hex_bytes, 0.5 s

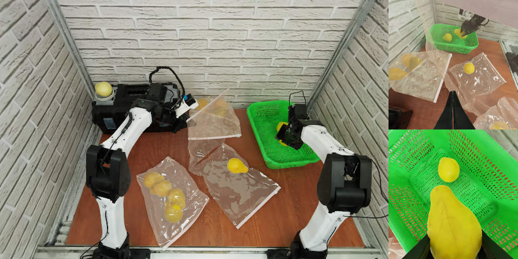R 406 772 572, 17 88 45, 84 11 -53, 53. L -6 658 567, 82 55 17, 25 -8 -96, 0. Camera 887, 0 77 63, 100 0 0

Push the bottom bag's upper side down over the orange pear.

72781E9E980A7FF7F2200853AA19518656FB7AEFFF
